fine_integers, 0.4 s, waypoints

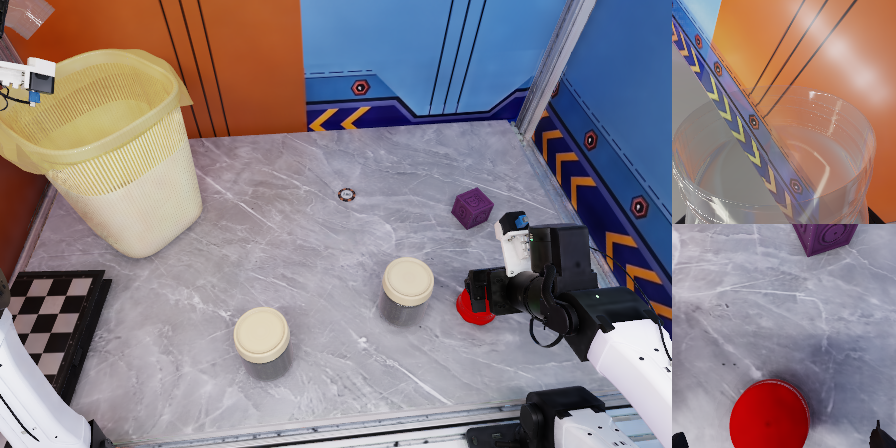R 237 -298 98, 65 2 -76, 3 -100 0, 93. L 540 400 458, 76 -51 39, 65 60 -47, 73. Camera -108 13 714, 62 -7 -78, -11 -99 1
23664,-29847,9825,-29398,-473,-10869,9268,54032,39964,45805,330,12251,-9968,7284

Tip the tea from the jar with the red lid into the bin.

23246,-29883,10248,-29516,-480,-10571,9340,54143,40054,45833,198,12213,-9975,3262
